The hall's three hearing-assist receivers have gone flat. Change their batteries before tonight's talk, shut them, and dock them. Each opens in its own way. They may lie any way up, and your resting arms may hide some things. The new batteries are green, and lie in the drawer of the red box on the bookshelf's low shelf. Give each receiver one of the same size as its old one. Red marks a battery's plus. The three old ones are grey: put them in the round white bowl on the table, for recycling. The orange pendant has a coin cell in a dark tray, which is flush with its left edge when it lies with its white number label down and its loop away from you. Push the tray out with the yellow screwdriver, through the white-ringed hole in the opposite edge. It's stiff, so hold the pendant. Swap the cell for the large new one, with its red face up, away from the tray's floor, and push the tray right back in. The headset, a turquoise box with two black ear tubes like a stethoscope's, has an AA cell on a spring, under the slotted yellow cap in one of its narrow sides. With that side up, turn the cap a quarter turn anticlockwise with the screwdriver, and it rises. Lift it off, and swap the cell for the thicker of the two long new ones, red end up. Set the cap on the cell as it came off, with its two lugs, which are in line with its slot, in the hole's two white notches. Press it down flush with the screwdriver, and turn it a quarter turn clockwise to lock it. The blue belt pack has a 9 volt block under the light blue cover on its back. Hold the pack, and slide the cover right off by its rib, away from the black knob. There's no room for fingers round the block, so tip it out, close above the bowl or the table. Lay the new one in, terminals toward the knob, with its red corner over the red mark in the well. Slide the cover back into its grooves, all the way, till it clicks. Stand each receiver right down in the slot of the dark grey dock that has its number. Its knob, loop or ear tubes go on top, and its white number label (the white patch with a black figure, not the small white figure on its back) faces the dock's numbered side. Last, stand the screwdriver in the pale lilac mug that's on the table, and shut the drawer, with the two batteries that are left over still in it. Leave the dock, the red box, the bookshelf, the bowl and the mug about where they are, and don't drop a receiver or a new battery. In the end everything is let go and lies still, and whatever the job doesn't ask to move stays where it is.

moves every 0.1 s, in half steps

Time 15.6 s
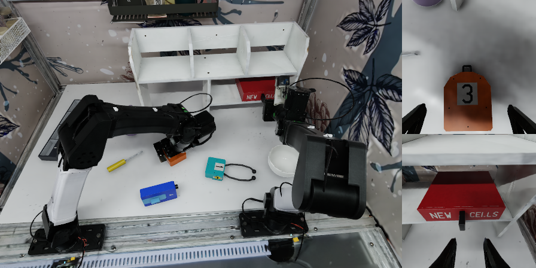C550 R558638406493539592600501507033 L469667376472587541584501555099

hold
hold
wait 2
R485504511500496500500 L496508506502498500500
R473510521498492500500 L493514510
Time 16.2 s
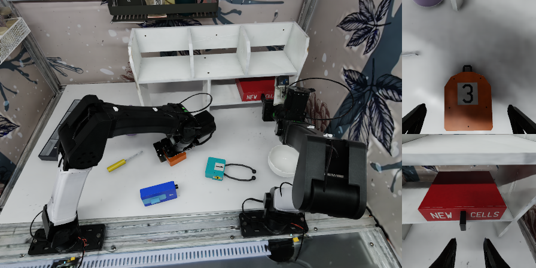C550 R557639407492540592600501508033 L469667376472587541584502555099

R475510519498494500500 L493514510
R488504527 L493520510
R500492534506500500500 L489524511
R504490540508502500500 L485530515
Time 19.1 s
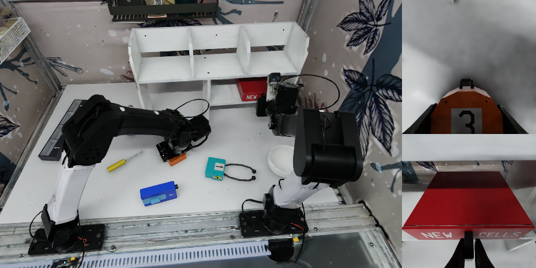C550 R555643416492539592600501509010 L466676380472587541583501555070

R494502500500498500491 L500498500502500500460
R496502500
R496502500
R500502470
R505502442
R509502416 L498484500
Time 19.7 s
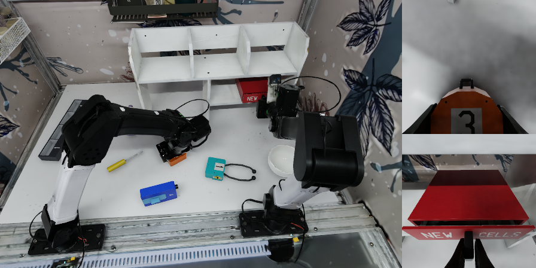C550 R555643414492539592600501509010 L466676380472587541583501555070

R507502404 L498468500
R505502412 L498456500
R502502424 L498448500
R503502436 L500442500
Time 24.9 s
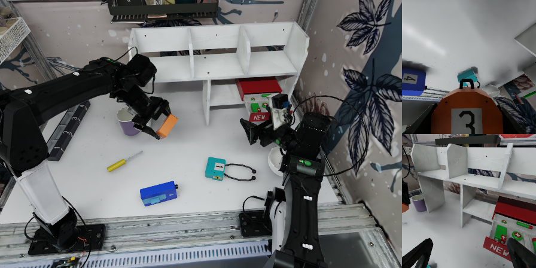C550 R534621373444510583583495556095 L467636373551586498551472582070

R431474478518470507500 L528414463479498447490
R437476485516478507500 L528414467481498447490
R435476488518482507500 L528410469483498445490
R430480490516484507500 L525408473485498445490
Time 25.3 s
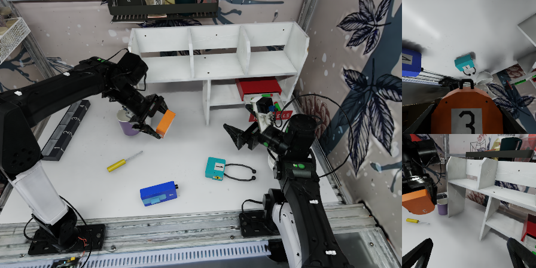C550 R521618369429502571570491571095 L468632370562578493543474586070

R436480495518488507500 L523416477491500453490
R440478501518492509500 L523428481496504464490
R444480505516494509500 L523438483500506470490
R442478505518494509500 L519444485499506474490
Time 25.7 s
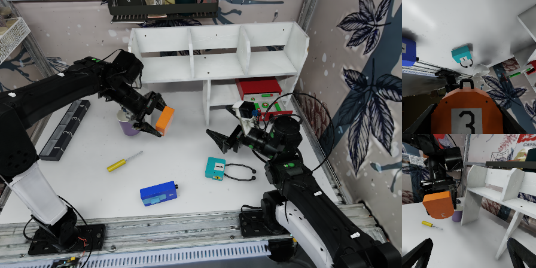C550 R506617365418495557557485581095 L469628369570571491538474588070

R440472505522492509500 L517446485501506476490
R442470505522492509500 L517448485501506476490
R438468503524492509500 L515452487503506478490
R438462499528492510500 L513460489501504482490
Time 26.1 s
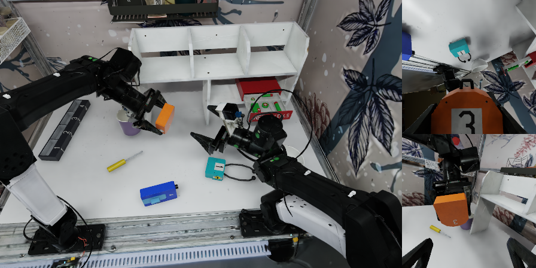C550 R493617363411491545546481587095 L470623368574567491538470588070

R440458497528492510500 L508476492499504488490
R464454504523498511500 L506490496498502494490
R471448508523500511500
R473440509523500513500
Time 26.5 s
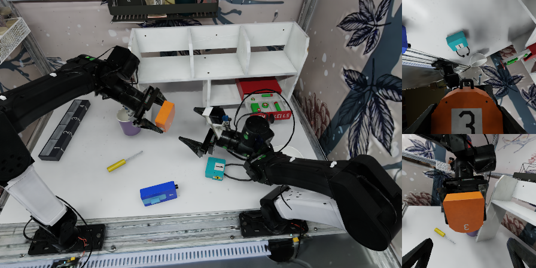C550 R485617362408488537539476589095 L471621367577563490537469587070

R470448506519498511500
R474460507515500511500
R480464507514500509500
R481466509512502509500
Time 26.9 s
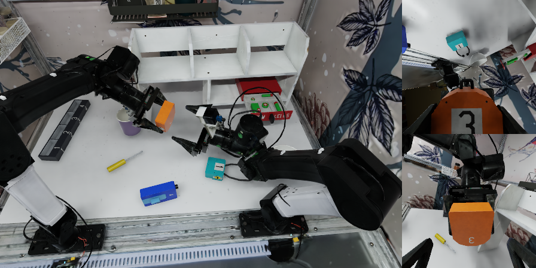C550 R480615361407484532535471589095 L471621367577563490537469587070

R483466509510502509500
R484468507510502509500
R483472509508502506500
R485474511506502506500
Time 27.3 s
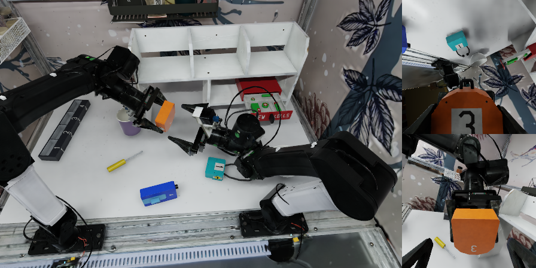C550 R477614360406482529533468589095 L471621367577563490537469587070

R491474512504504506500
R495478512504504504500
R497478510502504504500
R497480512502504504500
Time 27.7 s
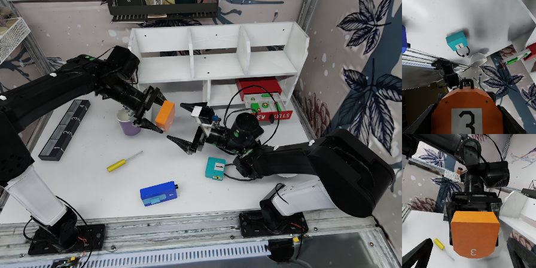C550 R477613361406481528533467588095 L471621367577563490537469587070

R497482512502504504500
R497486510
R500494508
R500498506
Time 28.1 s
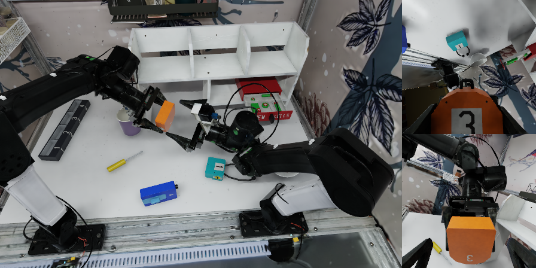C550 R477611361407479529534467588095 L471621367577563490537469587070

R500500504
hold
hold
hold
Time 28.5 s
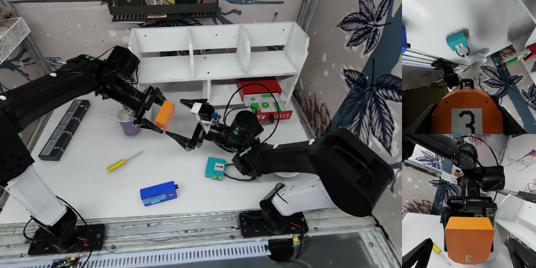C550 R477611362407479530536467587095 L471621367577563490537469587070

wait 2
R489500509496504500500
R481496517496508500500
R477496521494510498500
R485500519496508498500
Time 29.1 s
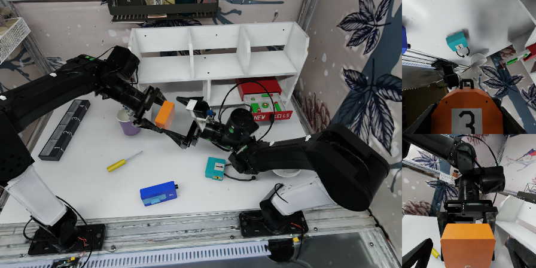C550 R474609363408478532538468587095 L471621368577563490537469587070

R487508513496506496500
R487512509496502496500
R484512505496500494500
R482508505498498496500
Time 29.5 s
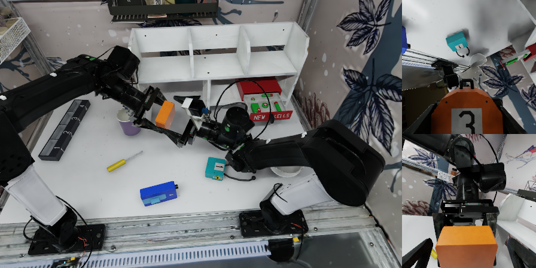C550 R472610365408479533538469587095 L471621368577563490537469587070

R482506503498498496500
R484508501498498494500
R490506499
R496506502
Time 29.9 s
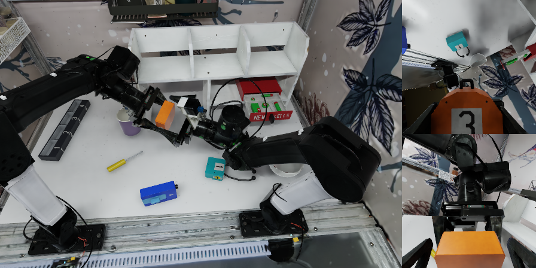C550 R469610365407481532537469588095 L471621368577563490537469587070

R498508502498500498460
R500508502498500498460
R500508502498500498460
R500508500498498498460
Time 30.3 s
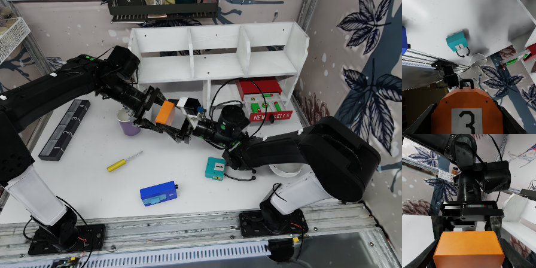C550 R469610365407481532537469588070 L471621368577564490537469587070

R500508500498498498460
R500506500500498498460
R500506500
R500506500
R500506500
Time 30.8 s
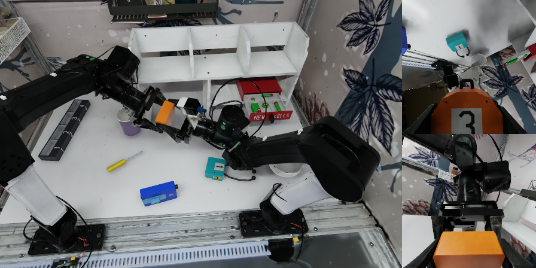C550 R469610365407481532537469588070 L471621368577564490537469587070

R498506500
R498506498
R498506498
R500506500
R500506500
R500504498
R498504498
R500504498
R500504500
R500504498
R500504498
R498504498
R500506498
R500504498
R500504500
R500504498
R500504498
R500504498
R500504500
R500504500
R500504498
R498504498
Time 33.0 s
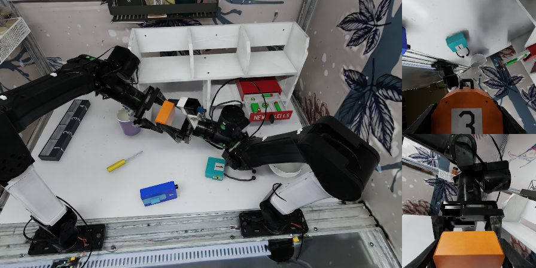C550 R469610365407481532537469588070 L471621368576564490537469587070

R498504498 L500500500498500500527
R500504500 L500500500498500500527
L500500500498500500524
R506478504506504508490 L498506500
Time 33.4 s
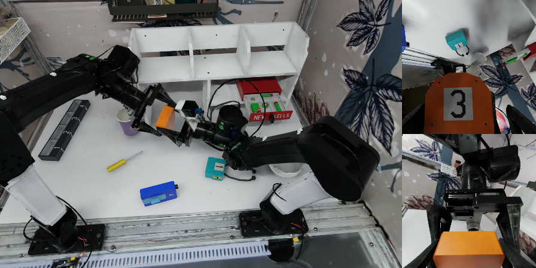C550 R468614365406487531534471590070 L471620368577563490537469588096

R506472502507504510490 L498506500
R504472502507504510490 L498506500
R504472502507504510490 L498506500
R504472500507504510490 L498506500
R504472500508504508490 L498506500
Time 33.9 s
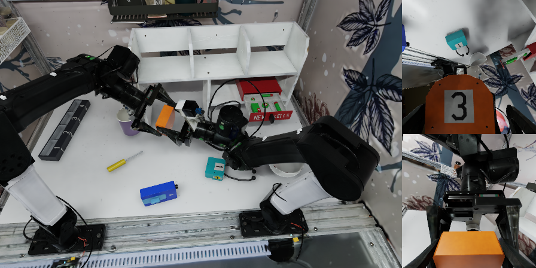C550 R468613365406486531534470589070 L471620368577563490537469588096

R504478500506504508490 L486498501
R502482500504502506490 L476488503
R502486500 L466480504
R502494500 L462476504
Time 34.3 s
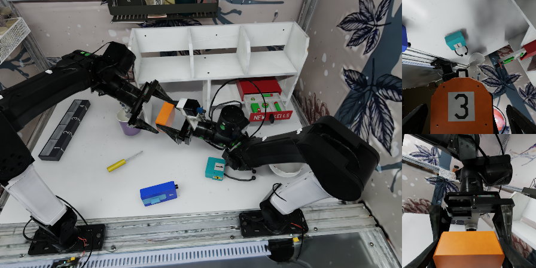C550 R469611365407482532536469588070 L468617369577563492536468588096

L460478498
L460480494
L468494492500506502500
L476504491504508504500
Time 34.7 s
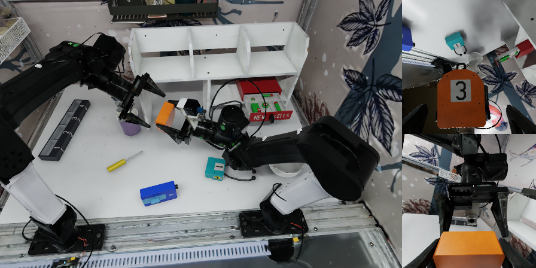C550 R469611365407482532536469588070 L464614370577563492536466587096

L474522491516516507500
L466530496528520510500
R498514506486508493490 L458538502539524512460
R497530512475516485490 L452546501543526516460
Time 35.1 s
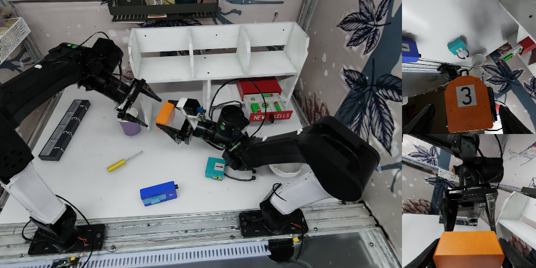C550 R469611365407482533537470588070 L461616371576565492543459581077

R497544516465522480490 L450542501549526517466
R497554524457526476490 L450534503555528517485
R496560532453530473490 L450532505557528515492
R496560534453530471490 L449532509559528515500
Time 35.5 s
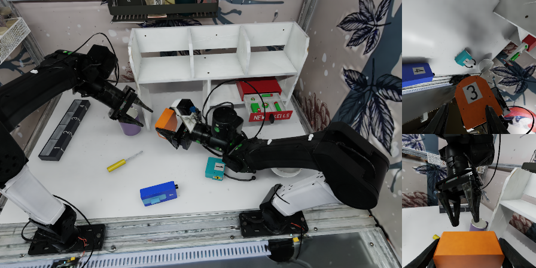C550 R468618366411500545544483588070 L454623371571570498556445562043

R500554532455530474490 L449534511559528517500
R502552530455530474490 L451534511559528517500
R503552526455530474490 L451532513559528517500
R501550524455530476490 L451532513559528517500
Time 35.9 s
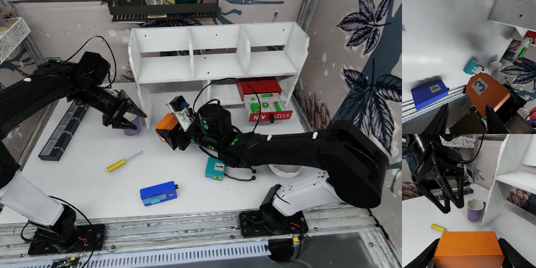C550 R468625370419521555555496583070 L448628372568573506566436540043

R501554524455530474490 L451532515559528517500
R503562524453530471490 L453532517559528517500
R505566522451530471490 L453532517559530517500
R505564518451530471490 L455530518561530517500
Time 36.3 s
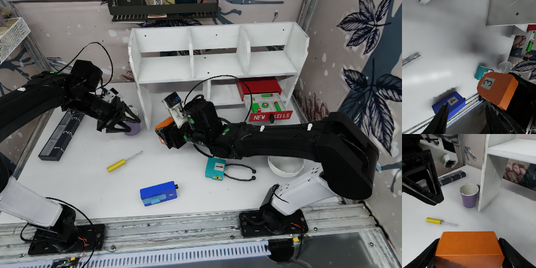C550 R467632373431541559567506574070 L442633373565574515573433515043

R505564516453530473490 L455530518561530517500
R505564512453528473490 L455528518561530517500
R509564513453528471490 L455528518563528517500
R511562515451530471490 L457530516563528517500
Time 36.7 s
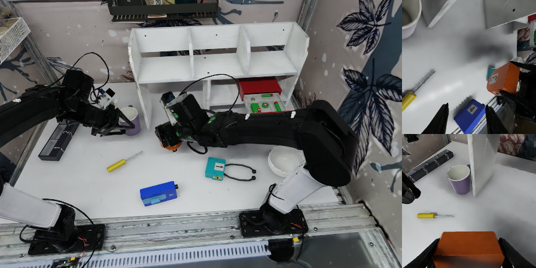C550 R467639376442558557576512564070 L437638374564573523576436493043

R513560513451530471490 L460534508563528517500
R517562511451530471490 L464534506563530517500
R522566509452530469490 L466536502563530517500
R524568507452530469490 L470538498563530515500
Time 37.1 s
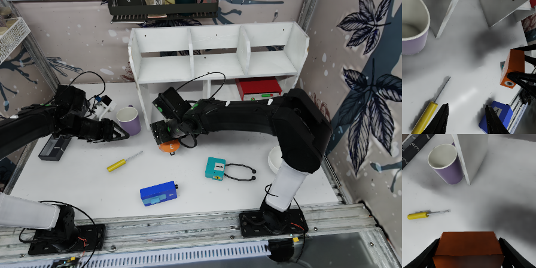C550 R465647379458577548586516549070 L430647372563571533578447466043

R524566507450530469490 L474538495563530515500
R526566503450530469490 L476538493565532514500
R526564499448528469490 L478536493565532514500
R528564494446528469490 L478534493565532514500
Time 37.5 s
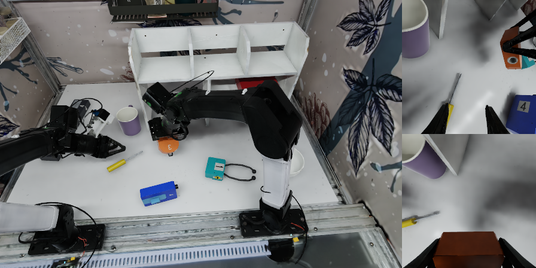C550 R464654383473589537593515532070 L426656369563566541575462446043

R529564490444526467490 L478534493567532516500
R531564488444526467490 L480532493567534516500
R533566484442526467490 L484524495561530513500
R537564480442526465490 L488514497553526511500
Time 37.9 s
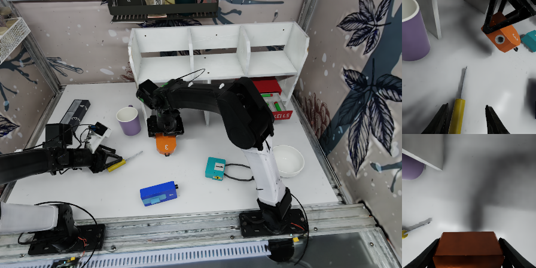C550 R462662387485597521598511517070 L422663366565559548569480430043

R541560474446524467490 L492512498548524509500
R542556468452520469490 L492514494542522508500
R544550462461512474490 L496510494532516506500
R542544462469508478490 L500502496524512505500
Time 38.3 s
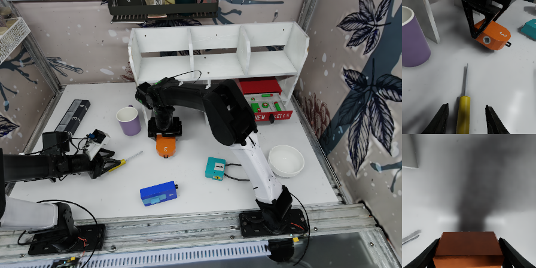C550 R463669387493599508600506507070 L420666366567553551564493423043

R538532466475504483490 L502496498516508503500
R536532470479502485490 L502498498512506503500
R536536472481502485490 L502500494508504500500
R535540474481502485490 L502500494506502500500
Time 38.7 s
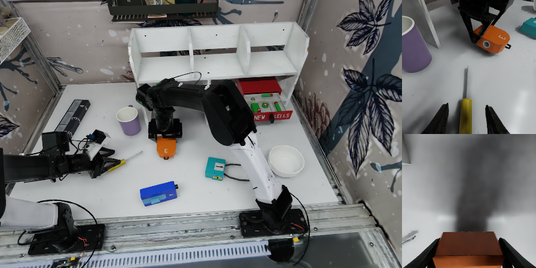C550 R463670387494600507600506506070 L421665366568551552562498421043

R538546472481502485490 L500502494
R535546474481502485490 L500500496
R535548474481500485490
R533542474481500485490
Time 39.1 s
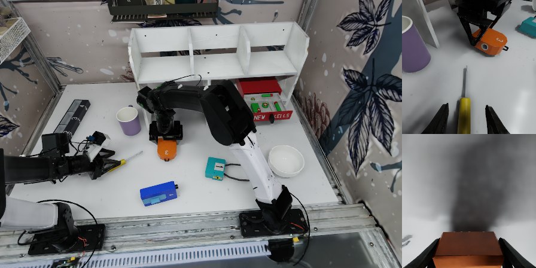C550 R463673386494600506600506506070 L421666366568551552561499421043

R533538474481500485490
R535534474481500485490
R536530472481500485490
R536530472481500485490
